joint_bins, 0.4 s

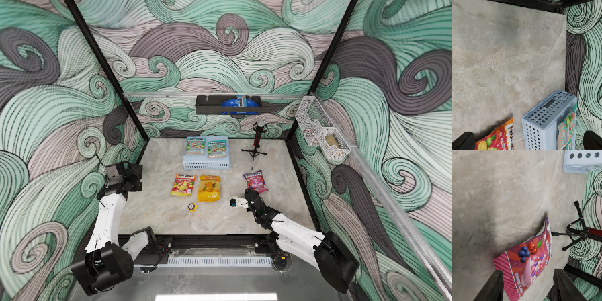R joints 40 54 13 0 23 -68, 243 -186 76, 79 15 -60, 60 6 80, 42. L joints 21 58 47 -32 8 -71, 294 393 197, 72 13 -68, 69 -8 72, 87. Camera -118 -49 894, 64 -1 -77, -1 -100 1

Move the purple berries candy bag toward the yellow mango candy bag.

78 118 125 121 92 93 116 128 128 128 128 128 128 246
